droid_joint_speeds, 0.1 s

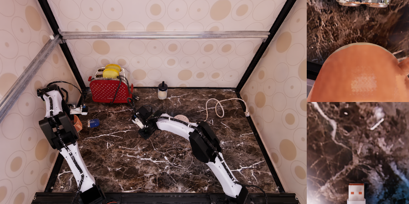R joints 50 137 113 -46 0 -1, 350 108 25, 21 25 -95, 77 -64 0, 30. L joints 30 136 127 -81 0 102, 399 534 82, 0 -1 -100, -95 -31 0, 37. Camera -124 62 885, 64 0 -77, 0 -100 1

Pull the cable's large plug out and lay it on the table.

[-0.05, -0.26, 0.07, -0.33, -0.03, -0.05, 0.50, -0.05, -0.39, -0.18, -0.04, 0.02, -0.05, 0.50]
